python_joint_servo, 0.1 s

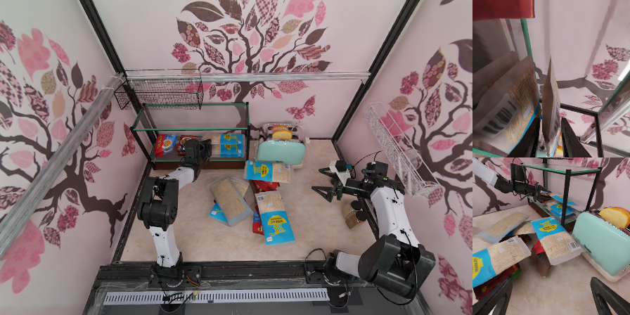R joints -25 72 60 -58 -70 -70, 281 -265 250, 51 80 -32, 84 -54 0, 92. L joints -8 111 69 26 9 -92, 558 194 180, 92 -30 -27, 27 -2 96, 24. Camera -123 61 883, 64 0 -77, -2 -100 -1
right.servo_j([-0.439, 1.265, 1.043, -1.019, -1.217, -1.215])
right.gripper.move(0.092)
left.servo_j([-0.142, 1.942, 1.210, 0.455, 0.155, -1.602])
left.gripper.move(0.024)

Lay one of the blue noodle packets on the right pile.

left.servo_j([-0.140, 1.949, 1.183, 0.483, 0.158, -1.597])
left.gripper.move(0.040)
